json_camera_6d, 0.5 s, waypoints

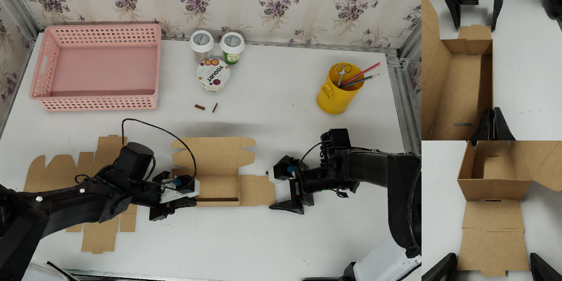R 155 123 865, -80 27 54, 0 -90 44, 80. L -48 146 819, 81 26 52, 1 89 -45, 2. Camera 842, 0 -44 -90
{"right": {"position": [0.155, 0.123, 0.865], "rotation": [-0.601, -0.353, -0.717, -0.004, -0.896, 0.444], "gripper": 0.080}, "left": {"position": [-0.048, 0.146, 0.819], "rotation": [0.581, -0.372, -0.724, 0.007, 0.891, -0.453], "gripper": 0.002}}

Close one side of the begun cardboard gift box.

{"right": {"position": [0.148, 0.112, 0.844], "rotation": [-0.792, -0.273, -0.546, -0.004, -0.892, 0.452], "gripper": 0.071}, "left": {"position": [-0.048, 0.147, 0.819], "rotation": [0.580, -0.376, -0.722, 0.006, 0.889, -0.458], "gripper": 0.000}}
